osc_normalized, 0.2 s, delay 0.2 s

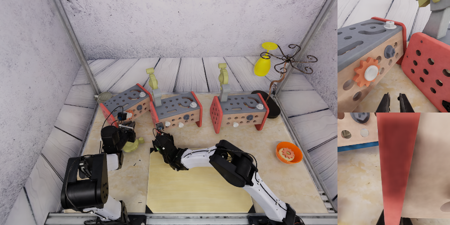R 406 168 48, 89 31 -33, 33 -94 0, 13. L 409 297 135, 93 -26 -24, -26 -96 3, 11. Camera -125 94 848, 65 2 -76, 1 -100 -2

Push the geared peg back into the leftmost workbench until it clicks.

[-0.004, 0.000, -0.001, 0.000, 0.003, 0.005, 1.00, 0.000, -0.009, 0.001, 0.000, -0.003, -0.013, 0.80]
